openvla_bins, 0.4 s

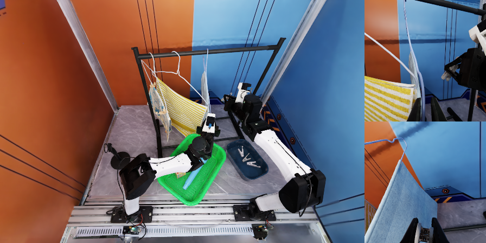R 231 -125 769, -26 -64 73, 91 9 40, 18. L 131 -27 702, 20 -90 39, 98 16 -14, 14. Camera 877, 0 -64 -77

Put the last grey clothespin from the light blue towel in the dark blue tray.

145 165 146 95 140 117 11 128 128 126 128 130 127 88
